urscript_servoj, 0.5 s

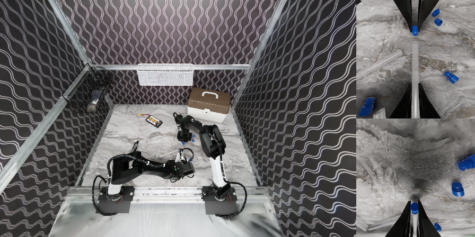R joints 29 122 92 -61 -3 40, 340 -102 23, -5 2 -100, -19 -98 -1, 14. L joints -77 116 65 -15 -41 -57, 199 -75 16, 69 -14 -71, -19 -98 1, 13. Camera -135 -57 891, 63 0 -78, 0 -100 0
servoj([0.5130, 2.1354, 1.5975, -1.0602, -0.0447, 0.6987]) # right
rq_move(217) # right
servoj([-1.3514, 2.0198, 1.1299, -0.2682, -0.7072, -0.9980]) # left
rq_move(219) # left

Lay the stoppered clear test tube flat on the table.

servoj([0.5235, 2.1281, 1.5730, -1.0456, -0.0445, 0.7056]) # right
rq_move(255) # right
servoj([-1.3514, 2.0199, 1.1299, -0.2763, -0.7122, -0.9983]) # left
rq_move(255) # left
